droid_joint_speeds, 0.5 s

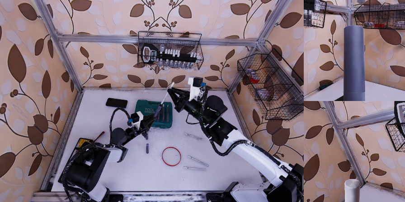R joints 37 78 69 16 -9 24, 350 -12 418, 70 71 10, 68 -61 -40, 8. L joints -23 93 28 83 31 -11, 322 62 255, 52 -82 26, -85 -53 1, 13. Camera -107 92 909, 63 -3 -77, -2 -100 3

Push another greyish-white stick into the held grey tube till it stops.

[0.00, 0.00, 0.00, 0.00, 0.00, 0.00, 1.00, 0.00, 0.00, 0.00, 0.00, 0.00, 0.00, 1.00]
